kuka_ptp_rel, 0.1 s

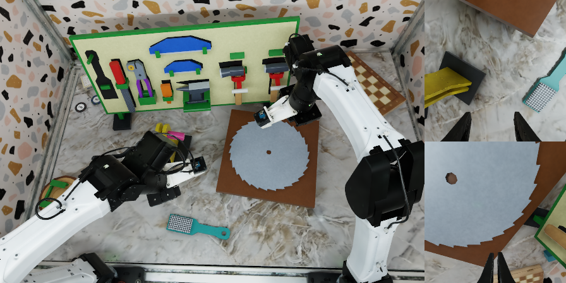R joints 17 118 112 -77 -2 -95, 401 -174 148, 9 7 -99, 92 37 11, 6. L joints -39 74 58 -52 -2 34, 229 127 147, 32 -22 -92, -91 -34 -23, 47. Camera -13 -21 860, 44 7 -90, 3 -100 -6

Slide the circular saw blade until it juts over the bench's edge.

R: PTP_REL {A1 -0.38, A2 0.96, A3 1.14, A4 -0.39, A5 0.47, A6 -1.04}
R: GRIP(0.0)
L: PTP_REL {A1 -4.23, A2 3.89, A3 0.62, A4 -0.24, A5 0.25, A6 0.81}
L: GRIP(52.5)
